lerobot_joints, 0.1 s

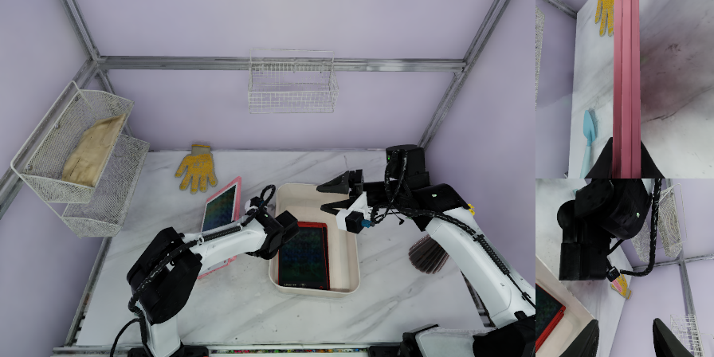R joints 16 75 75 -38 -56 -102, 280 -75 330, 19 92 -35, 42 25 87, 46. L joints -48 104 74 -65 -51 -38, 302 159 127, 53 55 -64, -1 -75 -66, 16. Camera -126 65 895, 63 -1 -77, -1 -100 1
{"right_j1.pos": 15.9, "right_j2.pos": 75.3, "right_j3.pos": 74.8, "right_j4.pos": -37.6, "right_j5.pos": -55.6, "right_j6.pos": -102.4, "right_grip.pos": 48, "left_j1.pos": -48.4, "left_j2.pos": 104.0, "left_j3.pos": 73.6, "left_j4.pos": -65.1, "left_j5.pos": -50.7, "left_j6.pos": -38.2, "left_grip.pos": 17}

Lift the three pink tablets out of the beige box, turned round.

{"right_j1.pos": 15.9, "right_j2.pos": 75.3, "right_j3.pos": 74.8, "right_j4.pos": -37.6, "right_j5.pos": -55.7, "right_j6.pos": -102.4, "right_grip.pos": 48, "left_j1.pos": -48.5, "left_j2.pos": 110.0, "left_j3.pos": 72.0, "left_j4.pos": -70.9, "left_j5.pos": -55.1, "left_j6.pos": -45.3, "left_grip.pos": 0}
